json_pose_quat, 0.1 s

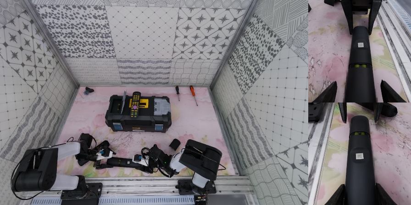R 127 14 15, 10 81 -58, 99 -12 1, 46. L 146 165 38, -8 -83 -56, -100 10 0, 65. Camera -86 -51 896, 60 -4 -80, -3 -100 2
{"right": {"position": [0.127, 0.014, 0.015], "rotation": [0.302, -0.662, -0.592, -0.346], "gripper": 0.046}, "left": {"position": [0.146, 0.165, 0.038], "rotation": [0.348, 0.592, -0.654, 0.318], "gripper": 0.065}}

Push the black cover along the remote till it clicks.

{"right": {"rotation": [0.302, -0.663, -0.592, -0.346], "gripper": 0.030}, "left": {"position": [0.143, 0.166, 0.026], "rotation": [0.349, 0.592, -0.656, 0.312], "gripper": 0.066}}
